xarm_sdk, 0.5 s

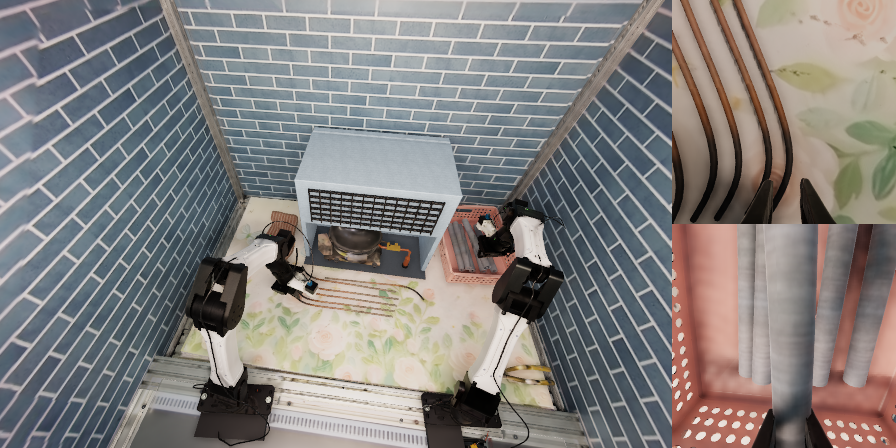R 458 -475 98, 14 4 -99, 9 -100 -3, 18. L 304 173 52, -17 -34 -92, -90 44 0, 19. Camera -92 29 906, 64 3 -77, 4 -100 0
right.set_servo_cartesian([458.0, -474.7, 98.2, -178.2, -8.4, 4.8])
right.set_gripper_position(169)
left.set_servo_cartesian([303.6, 173.0, 51.7, 179.8, -22.6, -116.2])
left.set_gripper_position(175)

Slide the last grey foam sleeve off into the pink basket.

right.set_servo_cartesian([479.5, -484.8, 63.6, -179.5, -9.5, -0.9])
right.set_gripper_position(128)
left.set_servo_cartesian([298.7, 178.1, 78.8, 179.7, -22.1, -116.8])
left.set_gripper_position(176)
